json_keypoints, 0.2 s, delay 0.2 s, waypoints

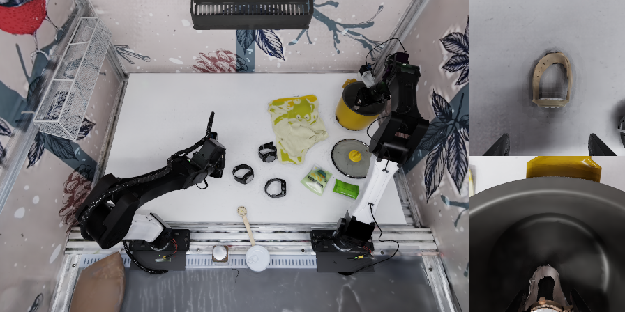R 514 -444 99, 33 11 -94, 26 -97 -2, 37. L 266 139 60, 55 -10 -83, -21 -98 -2, 64. Camera -154 45 931, 46 1 -89, 1 -100 -1
{"right": {"points": [473.8, -457.3, 211.1, 506.5, -416.7, 99.3, 521.2, -471.9, 98.2]}, "left": {"points": [200.4, 151.0, 159.2, 257.4, 97.4, 59.0, 275.5, 179.7, 60.6]}}

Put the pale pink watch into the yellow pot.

{"right": {"points": [475.2, -457.5, 204.9, 507.9, -422.7, 91.9, 520.6, -471.6, 91.8]}, "left": {"points": [201.3, 151.5, 160.3, 257.6, 96.9, 60.1, 276.0, 179.6, 61.1]}}
